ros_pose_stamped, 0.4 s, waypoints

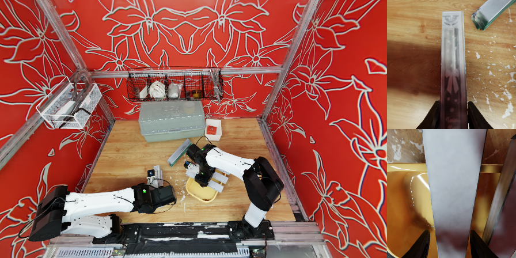R 209 -110 77, -2 -1 -100, 85 -53 -1, 48. L 162 128 88, 58 9 -81, 15 -99 -1, 32. Camera -134 -63 859, 67 0 -74, -3 -100 -3
right_pose: {position: {x: 0.2090, y: -0.1102, z: 0.0772}, orientation: {x: -0.874, y: -0.486, z: 0.011, w: 0.000}}
right_gripper: {position: 0.0485}
left_pose: {position: {x: 0.1623, y: 0.1284, z: 0.0877}, orientation: {x: -0.948, y: -0.069, z: -0.309, w: 0.027}}
left_gripper: {position: 0.0324}

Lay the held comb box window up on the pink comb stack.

right_pose: {position: {x: 0.2102, y: -0.1098, z: 0.0800}, orientation: {x: -0.874, y: -0.485, z: 0.004, w: 0.002}}
right_gripper: {position: 0.0489}
left_pose: {position: {x: 0.1623, y: 0.1282, z: 0.0877}, orientation: {x: -0.948, y: -0.069, z: -0.309, w: 0.026}}
left_gripper: {position: 0.0254}
